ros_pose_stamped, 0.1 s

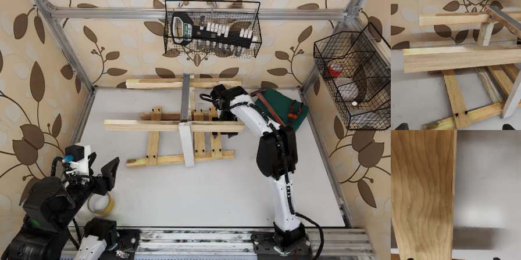R 399 -106 83, -2 6 -100, 7 -100 -6, 56. L 170 260 315, 93 -25 -28, -24 -97 7, 67. Camera -98 -1 873, 55 1 -83, 2 -100 0
right_pose: {position: {x: 0.3989, y: -0.1059, z: 0.0829}, orientation: {x: -0.999, y: -0.034, z: 0.007, w: 0.029}}
right_gripper: {position: 0.0561}
left_pose: {position: {x: 0.1695, y: 0.2601, z: 0.3146}, orientation: {x: 0.798, y: -0.074, z: 0.590, w: 0.100}}
left_gripper: {position: 0.0675}

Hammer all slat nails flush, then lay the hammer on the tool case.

right_pose: {position: {x: 0.4072, y: -0.1695, z: 0.0927}, orientation: {x: -0.999, y: -0.038, z: -0.001, w: 0.029}}
right_gripper: {position: 0.0571}
left_pose: {position: {x: 0.1694, y: 0.2600, z: 0.3146}, orientation: {x: 0.799, y: -0.075, z: 0.589, w: 0.100}}
left_gripper: {position: 0.0682}
